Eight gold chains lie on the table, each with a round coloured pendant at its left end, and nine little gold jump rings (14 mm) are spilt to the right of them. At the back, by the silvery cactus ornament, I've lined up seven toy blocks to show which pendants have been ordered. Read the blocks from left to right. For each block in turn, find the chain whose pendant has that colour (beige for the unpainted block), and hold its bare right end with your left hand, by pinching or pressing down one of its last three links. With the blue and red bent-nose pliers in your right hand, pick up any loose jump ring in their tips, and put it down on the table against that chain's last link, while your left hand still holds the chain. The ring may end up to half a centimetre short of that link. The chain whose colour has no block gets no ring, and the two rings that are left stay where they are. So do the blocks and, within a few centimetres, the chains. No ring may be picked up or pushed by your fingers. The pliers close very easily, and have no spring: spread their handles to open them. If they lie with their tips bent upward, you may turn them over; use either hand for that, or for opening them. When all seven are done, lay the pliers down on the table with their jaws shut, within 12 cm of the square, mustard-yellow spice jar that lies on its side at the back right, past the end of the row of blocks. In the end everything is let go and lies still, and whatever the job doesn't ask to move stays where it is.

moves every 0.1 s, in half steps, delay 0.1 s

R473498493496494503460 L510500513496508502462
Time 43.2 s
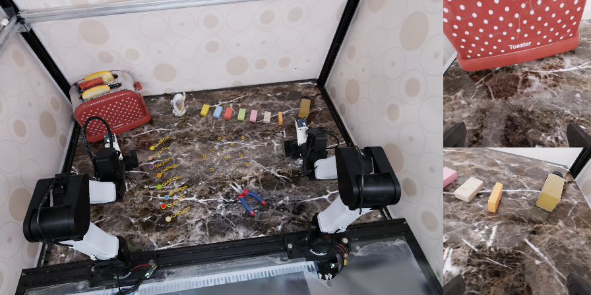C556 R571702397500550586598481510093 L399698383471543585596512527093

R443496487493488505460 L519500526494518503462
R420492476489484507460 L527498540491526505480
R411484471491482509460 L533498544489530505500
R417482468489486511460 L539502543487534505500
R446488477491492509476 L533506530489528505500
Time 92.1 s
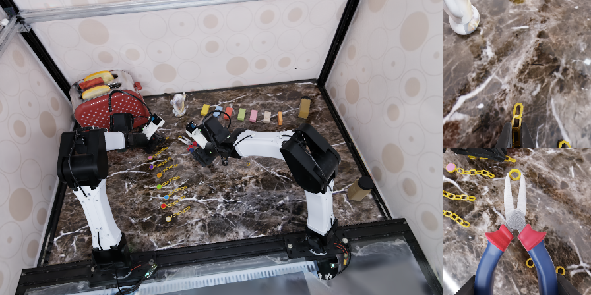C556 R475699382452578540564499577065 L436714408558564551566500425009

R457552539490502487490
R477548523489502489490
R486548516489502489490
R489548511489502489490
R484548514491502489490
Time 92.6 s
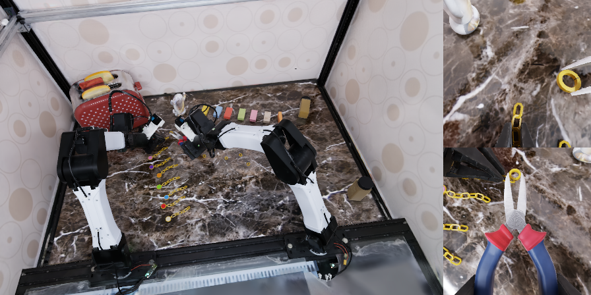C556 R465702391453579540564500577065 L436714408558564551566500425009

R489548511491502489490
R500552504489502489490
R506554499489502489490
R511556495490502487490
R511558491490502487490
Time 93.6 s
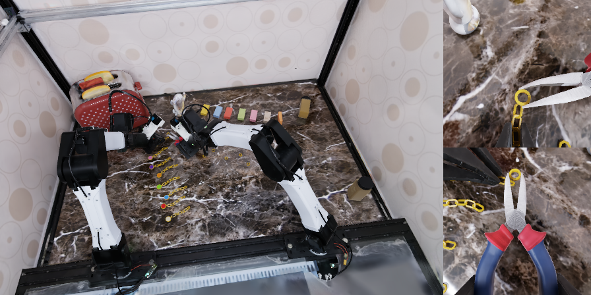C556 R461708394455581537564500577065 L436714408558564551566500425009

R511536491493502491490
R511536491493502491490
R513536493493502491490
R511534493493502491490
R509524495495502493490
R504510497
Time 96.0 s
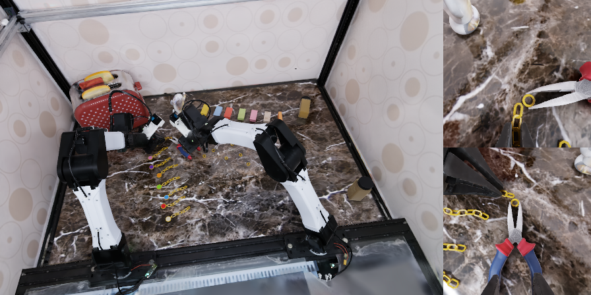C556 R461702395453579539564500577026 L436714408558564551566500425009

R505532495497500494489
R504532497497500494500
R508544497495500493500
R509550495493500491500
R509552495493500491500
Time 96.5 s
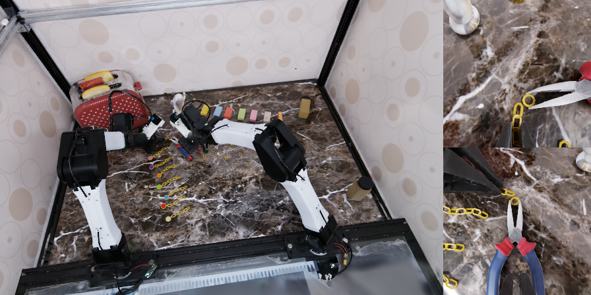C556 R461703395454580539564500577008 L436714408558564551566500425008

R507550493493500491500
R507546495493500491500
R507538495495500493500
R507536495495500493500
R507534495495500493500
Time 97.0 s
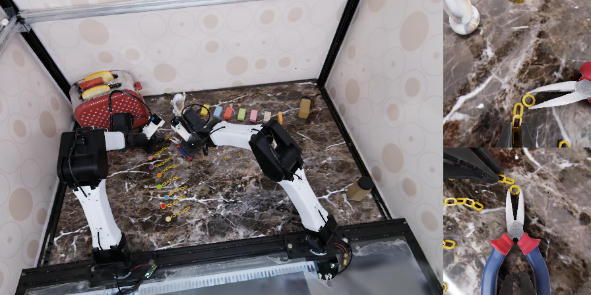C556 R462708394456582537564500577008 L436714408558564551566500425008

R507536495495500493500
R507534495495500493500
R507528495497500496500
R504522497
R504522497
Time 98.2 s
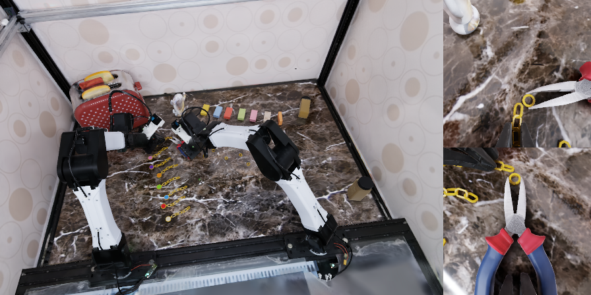C556 R462713394458584535564500577008 L436714408558564551566500425008

hold
hold
hold
R500500500500500500516
R500500500500500500516
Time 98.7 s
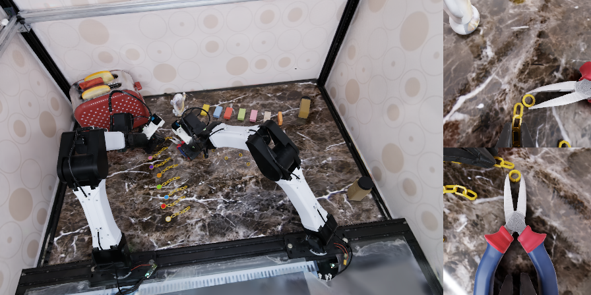C556 R462713393458584535564500577011 L436714408558564551566500425008

R500500500500500500509
hold
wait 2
R500498500500500500508
R500498500500500500508
R500498500500500500510
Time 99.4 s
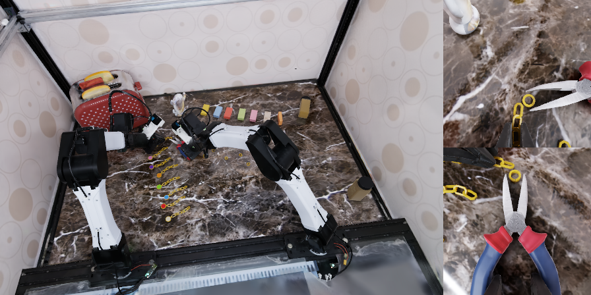C556 R462713393458584535564500577029 L436714408558564551566500425008

R500498500500500500506
R500490502
R498484502502500502500
R495448505507500507493
R491414507511500511493
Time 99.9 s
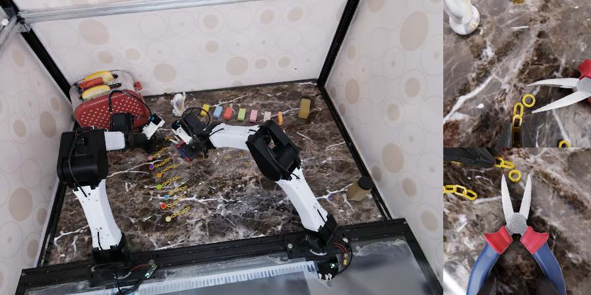C556 R462713393458584535564500577035 L436714408558564551566500425008

R496402514512494514500
R499390522514490514500
R516402536513474508500
R532426550510460501500
R527464540504464497500
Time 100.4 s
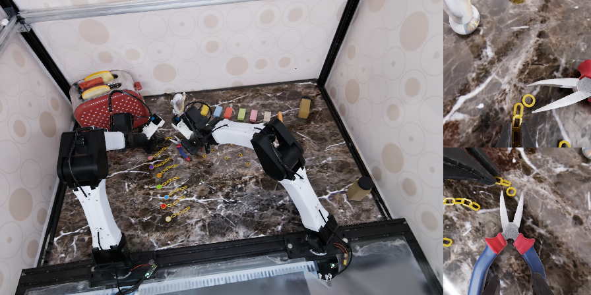C556 R464706397455581536561499579030 L436714408558564551566500425008

R516496516499472494500
R499528488493480493500
R489544471489482491500
R491534475491486495500
R490520481494490497500
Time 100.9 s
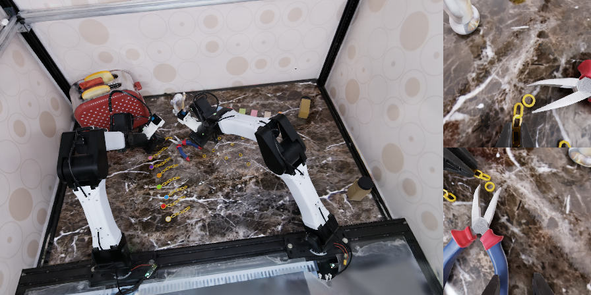C556 R469708402455583531553498585030 L436714408558564551566500425008

R488510484496492500500
R490516485496492498500
R490520485494492497500
R490526483494492497500
R492530481493492495500
R494536479493494493500
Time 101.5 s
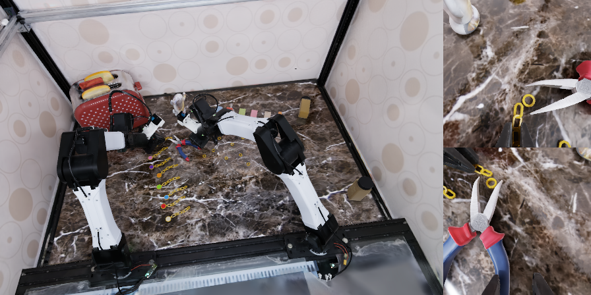C556 R468709402454583530553498585030 L436714408558564551566500425008

R497536477491494493500
R499536478491494493500
R501536476491494491500
R503536476491494491500
R503536476491494491500
R503536476491494491500
R503536476491494491500
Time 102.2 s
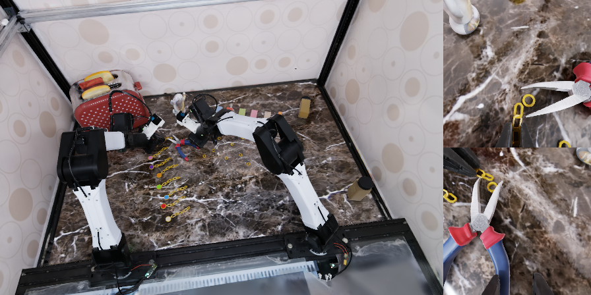C556 R467709403453583531552498585030 L436714408558564551566500425008

R507534477491496491500
R509532479491496491500
R512532481491498491500
R512532481491498491500
R512532481491498491500
R512532481491498491500
R512532481491498491500
R512532481491498491500
R512532481491498491500
R512532481491498491500
R512532481491498491500
R505508491496498498500
R498482502504500502500
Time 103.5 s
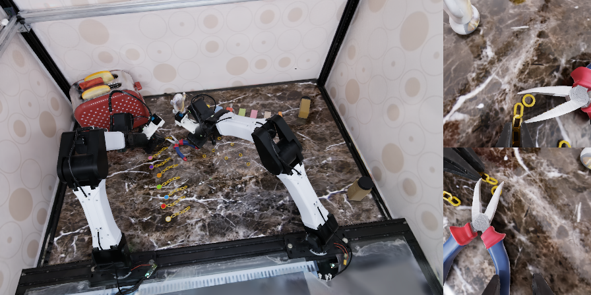C556 R466709403452582531551497586030 L436714408558564551566500425008

R496462502505500505500
R494440503507500507500
R490436501507498507512
R486430498507498507512
R484444500505498507507
R476448513507500509500
R475458523509500511500
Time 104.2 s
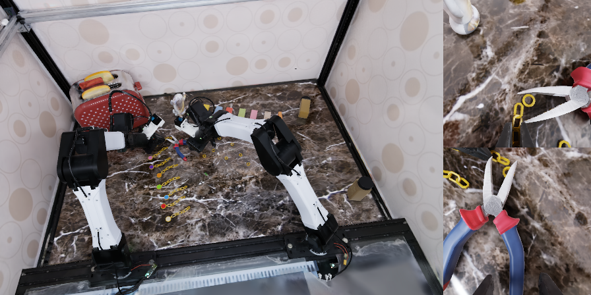C556 R467711398456586525549499587042 L436714408558564551566500425008

R479466526509502511500
R481468526509502511500
R479458528510502513500
R481466526511502511500
R485470522509502509500
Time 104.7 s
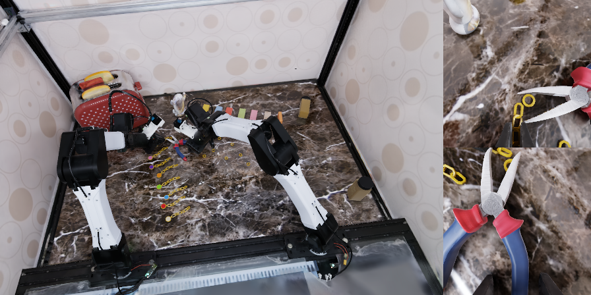C556 R466714398458588523549500587042 L436714408558564551566500425008

R487476521509502509500
R487482521507502509500
R488482519507502507500
R490488519507502507500
R492492517505502507500
R492492517505502505500
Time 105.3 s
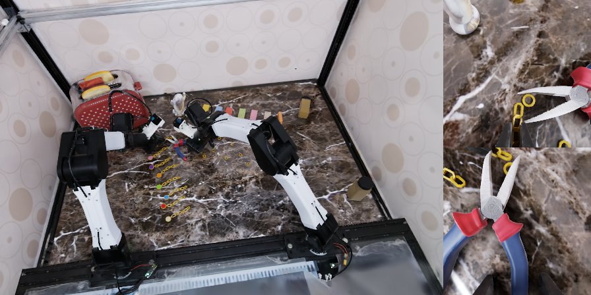C556 R466714398457587523549500587042 L436714408558564551566500425008

R494492515505502505500
R494492515505502505500
R496492514503502504500
R496492514505502505500
R496492514505502505500
R496492514503502504500
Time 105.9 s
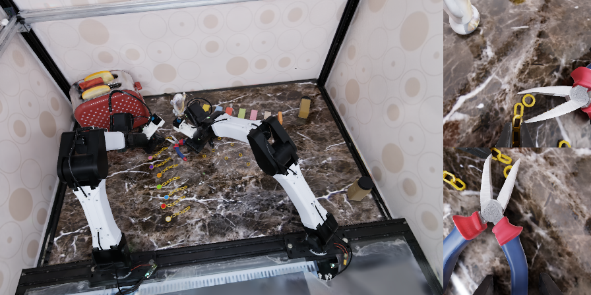C556 R465714399456587524548500587042 L436714408558564551566500425008

R499492512
R501492510
R501494508
R501492508
R499494506
R500494504
R500494504
R500494504
R498494504
R500494504
R498494504
R498494504
R498494504
R498494504
R500494504502502500485
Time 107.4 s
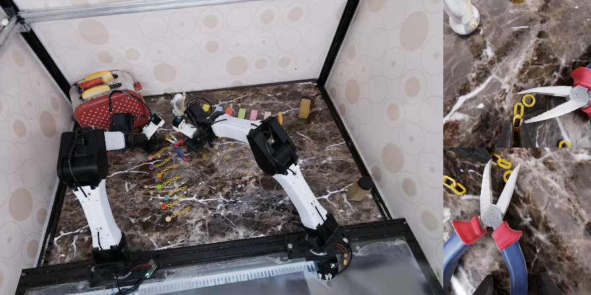C556 R464714399455586524548500588042 L436714408558564551566500425008

R503494506502502500485
R503494504502502500477
R503494504502502500485
R503494504502502500492
R502496502
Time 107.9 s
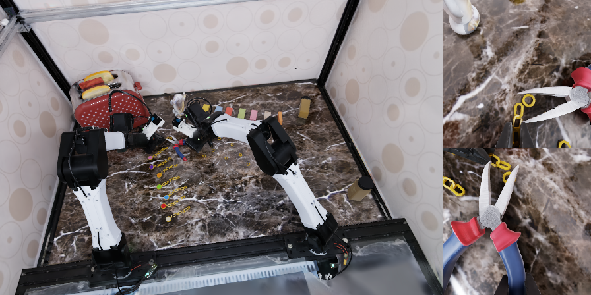C556 R464714400455586525548500587014 L436714408558564551566500425008

R502496502
R502496504
R502494502500500500487
R502494502500500500487
R504480500502500502487
R504468500503500504490
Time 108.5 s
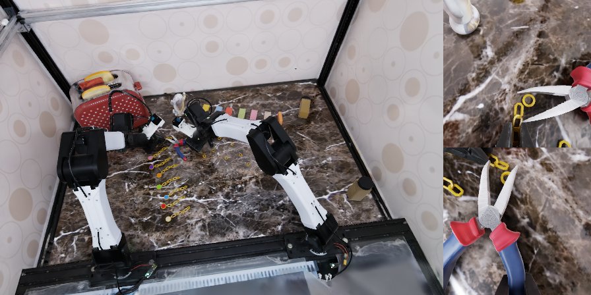C556 R464714400455586525549500587013 L436714408558564551566500425008

R506456499505500505490
R506442499505500507490
R506444499505500507490
R502444500505500507490
R500444500505500507490
R496444498507498507490
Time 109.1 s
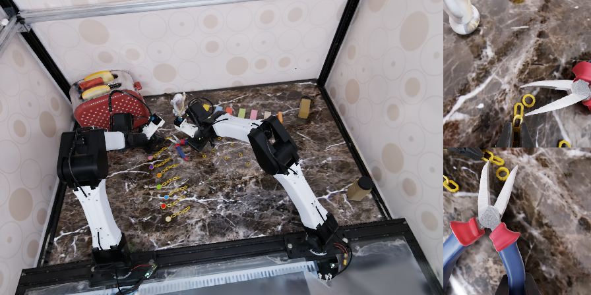C556 R466714400456586525550500587013 L436714408558564551566500425008

R496444498507498507490
R496444498505498507490
R492446501507498509490
R487450505507498509490
R485460506507498509490
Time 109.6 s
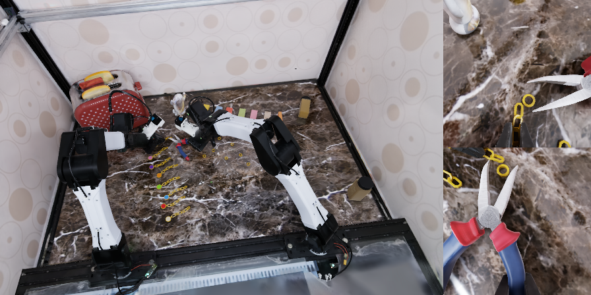C556 R467711399457586526550499587013 L436714408558564551566500425008

R487478505505498507490
R490494503
R492498503
R492498503
R494500501
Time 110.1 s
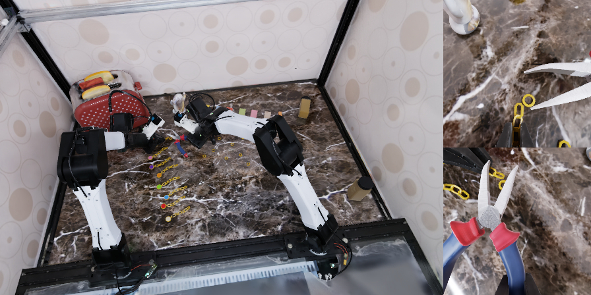C556 R467707400455585528550498586013 L436714408558564551566500425008

R494502501
hold
hold
R500504500
R500504500
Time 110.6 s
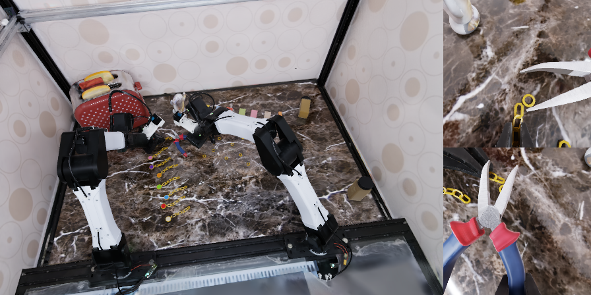C556 R466707400454584528550498587013 L436714408558564551566500425008

R500504500
R500504498
R500504500
R500504500
R502504500
R524498487498502500490 L500500500502500500515
R546490473500504500490 L500498500502500500515
R566484456500506500490 L500488502504500500511
R576466457502508502490 L497478506506500503500
R570452468507510505490 L497468508508500503500
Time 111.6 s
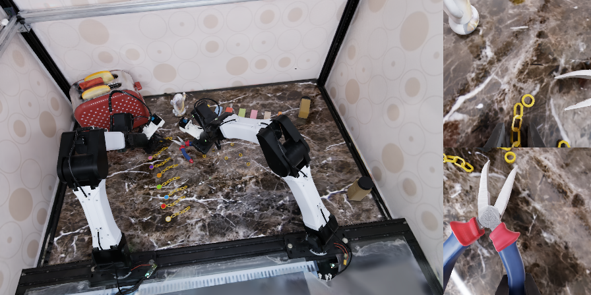C556 R473709394456586526550500586013 L436714408558564550566500425022

R568460470509510505490 L497452510512500501500
R569478464505510505490 L498436514518500502500
R573496459504512500490 L500424518522500503500
R574508457502512498490 L500422518522500503517
R573510459502512498490 L500426518522500501517
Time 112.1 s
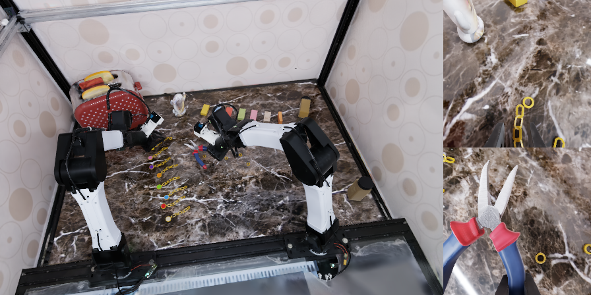C556 R487705384456585528553499585013 L436708408557563553566503425026

R569510460502512500490 L500434514520500500509
R567512462502512500490 L515446490516506502517
R565514464502512498490 L530456465514512502517
R545520477500510496490 L543464445514516502509
R529526489498508496490 L552466436514520502500
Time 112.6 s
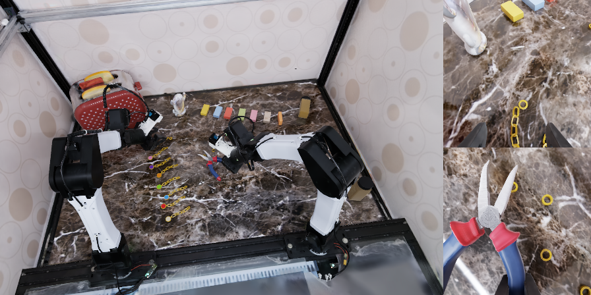C556 R500709373458586528556500583013 L437703405557562554565506424055

R516532500497508494490 L552468434514522500500
R514528502497508494490 L550466436518524500500
R516528498495508493490 L548466435518524498500
R517530496495506493490 L548468433518524498500
R517528496495506493490 L548470433519524496500
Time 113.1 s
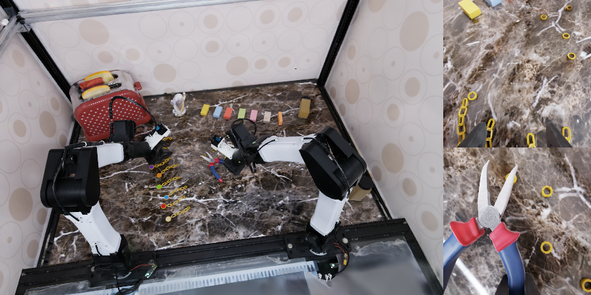C556 R501710373458586529556499583013 L446703388561564547557507418055

R517528496495506493490 L547472431519526496500
R517528496495506493490 L545474431519526496500
R517526496495506493490 L543478431519526496500
R512518497497504494490 L541480428517524494500
R506506501 L539482428517524494500
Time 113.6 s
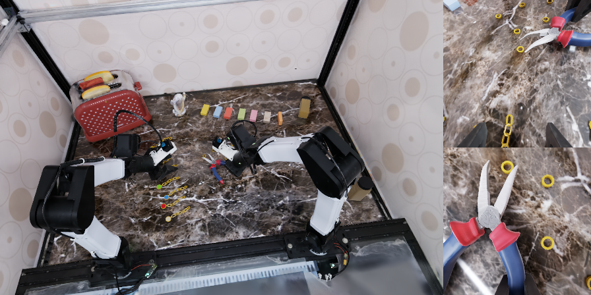C556 R503713373461588528558499581013 L452704371566563541546509412055

L530480455517518494500
L527478463517518494500
L524480469517516494500
L525482463515518494500
L522482466515516492500
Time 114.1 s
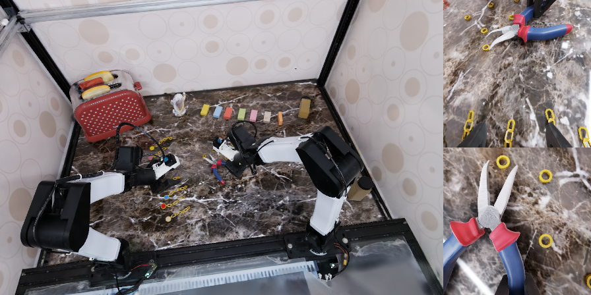C556 R503713373462588529559499581013 L456705359569563536538511408055

L521480476515514492500
L518488486509512493500
L517490496507510493500
L514494502505508493500
L512500499503508494500
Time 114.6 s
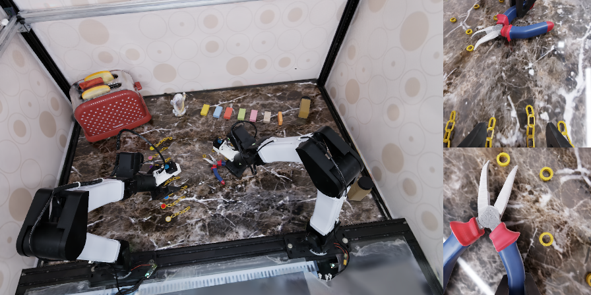C556 R504713373463588528559499581013 L457706354570562534535512407055

R498498502 L512504499501508494500
R496496502 L512504499499506494500
R496496502 L512498499501506494500
R496496502 L512492501505506493500
R498498502 L512488503505506493500
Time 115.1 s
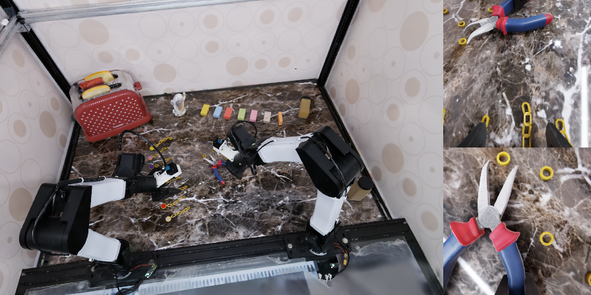C556 R504713373463588528559499581013 L457708353570564532534508407055

L514488504505506493500
L514488504505506493500
L512488503505506493500
L512488503505506495500
L507490505504504497500
L505492505
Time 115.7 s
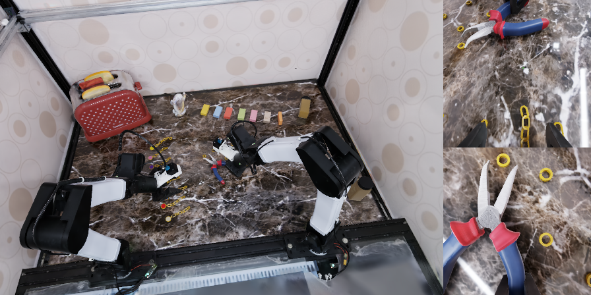C556 R503713373463588528559499581013 L458708353572562531533508406055

L501494506
L501496506
L499498506
L500498504
hold
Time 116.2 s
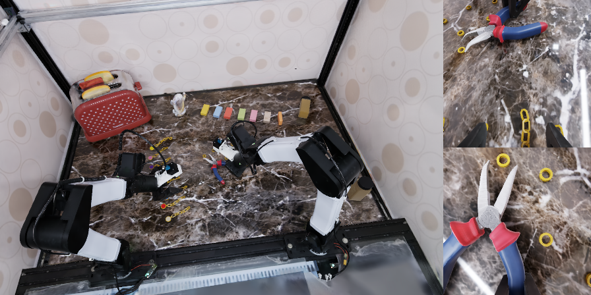C556 R503713373463588528559499581013 L459707353573561531532509406055

hold
hold
R498498500502500502520 L500508498498502500484
R498496500502500502520 L500516496494502501484
R492470501507504509524 L499524492490502501481
R488444499512506514508 L499526490488502501490
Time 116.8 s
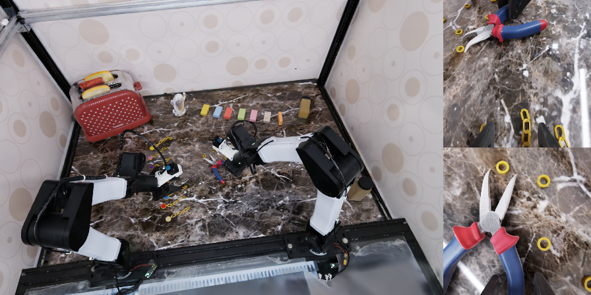C556 R503712374461587530559498581034 L459708353573562530531508405038

R479436487514516518519 L497526488488502501494
R471438476515522522516 L497524488488500501500
R476468465508526517540 L497520488490500501500
R486492468503528512538 L497518488490500501500
R502518480498526504523 L497514490492500501500
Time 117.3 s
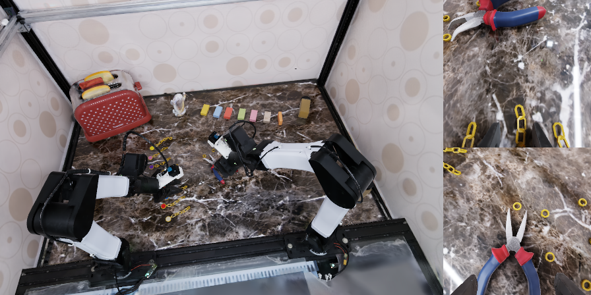C556 R495702371452578540564500577079 L459713352573564525531503405030

R512534487494520497500 L499512490492500499500
R517530492495514495500 L499506492
R519542490493508491500 L499506494
R522552487492506487500 L499504494
R522558485490504485500 L499504494
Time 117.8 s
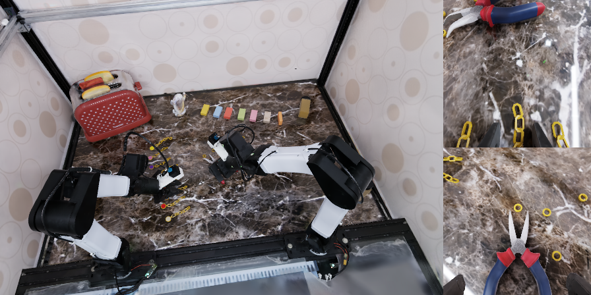C556 R494703371454577544570502571092 L459714352573564524530502405030

R524556483490504485500 L497504494
R522548483492502485500 L497504494
R522544483492502487500 L499504494
R522540485492502487500 L498504496
R522542483492502487500 L498504496498498502488
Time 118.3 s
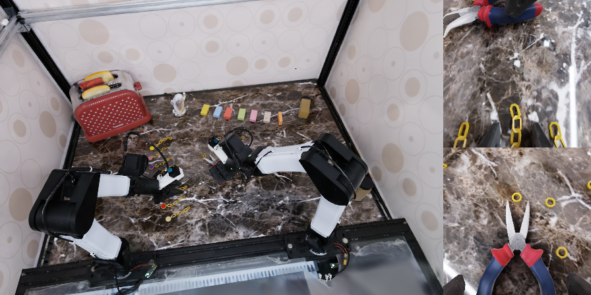C556 R495708370457580542571501571092 L459714351573564523530500405030

R522542483492502487500 L498504496498498502488
R522538485492502487500 L498504498498498502493
R522534485493502489500 L496504498
R520530484493502489500 L498504498
R520528486495502489500 L498504498
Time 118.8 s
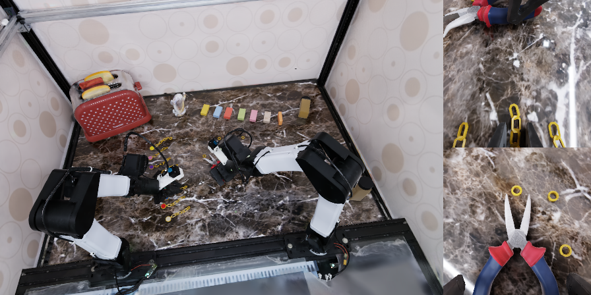C556 R495710370458581540571501571092 L459714351573564523530500405019

R520526486495502489500 L498504498
R520526486495502489500 L496504500
R518524486495500491500 L496504498
R516520488495500493500 L496504498
R509512491497500496500 L498504498
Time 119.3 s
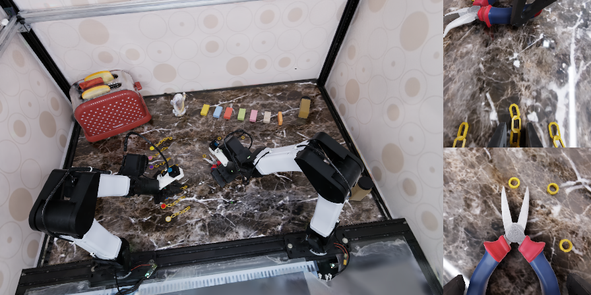C556 R497712369460583540571500570092 L459714351573564523530500405019

R505506495 L498504498
R502502496 L498504498
L496504498
L498504498
L498504498
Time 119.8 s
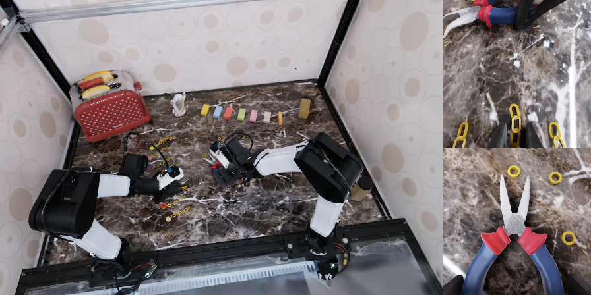C556 R498714368462584539571500570092 L459714351573564523530500405018

L498504498
L496504500
R498488502502500502488 L496502500500500502493
R496480503503500504488 L498502498500500502493
R493476505503500504494
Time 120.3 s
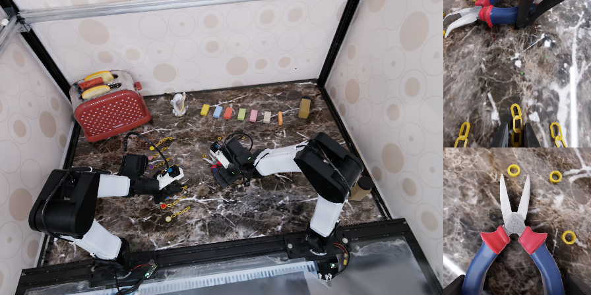C556 R498714368462584539571500570084 L459714352573564524531501405014

R493474505505500507492
R493472505505500507492
R493468507505500507488 L500500498500500500495
R491468507505500507492 L500500498500500500495
R491468507505500507469
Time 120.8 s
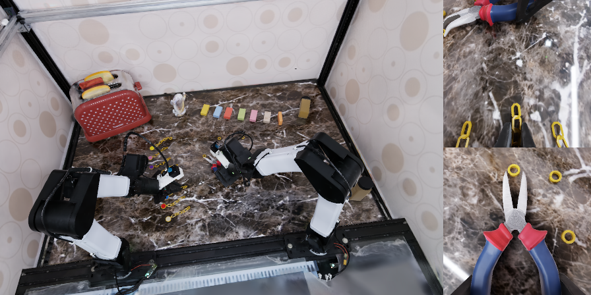C556 R498714368462584539571500570068 L459714352573564524531501405009

R491468507507500507473
R491468507507500507460
R491468509507500509460
R491462509507500509460
R489456511509500511490
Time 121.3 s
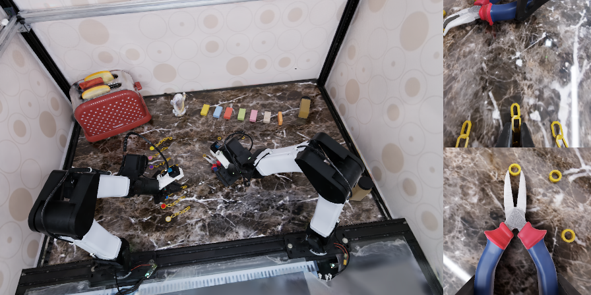C556 R498713368462584539571500570064 L459714352573564525531501405008

R486452512510500513490
R484458514510500513490
R486466512509500511490
R486470512507500509490
R486470512507500509490
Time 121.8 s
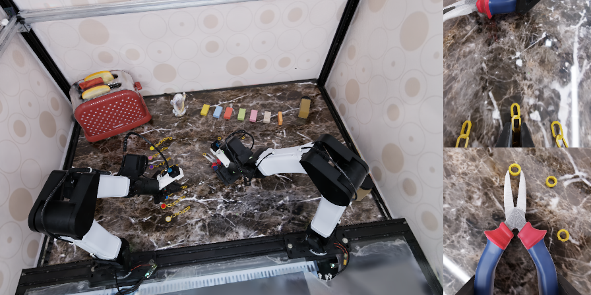C556 R499711368461583540571500570064 L459714352573564525531502405008

R486470512507500509490
R484470512509500511490
R484470512507500511490
R486476512507500509490
R489484511505500507490
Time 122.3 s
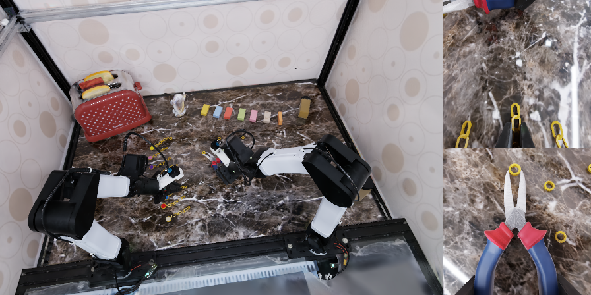C556 R498709368460582541571500570064 L459714352573564525531502405008

R491490509
R493492505
R496494503
R498496504
R498496504
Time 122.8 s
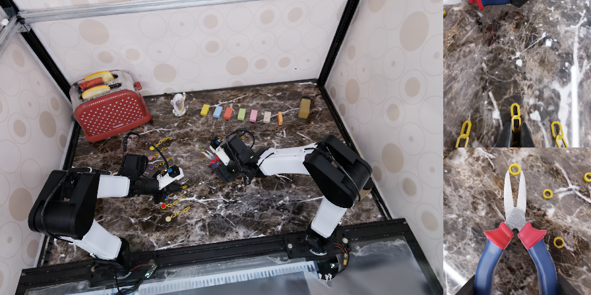C556 R497708369458581542571500570064 L459714352573564525531502405008

R498498502
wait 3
R490492483502492502490
R482486462502486502490
R476484435504476502490
R474490412502470500490
R488508416498472496490
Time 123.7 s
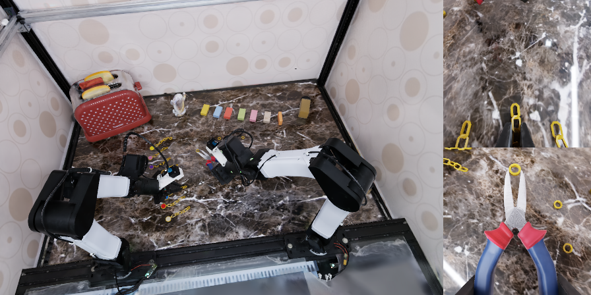C556 R493703365453577542567500574064 L459714352573564525531501405008

R496528413497470492490
R504538416495472487490
R508542416495472487490
R509538427495474487490
R511536439495478489490
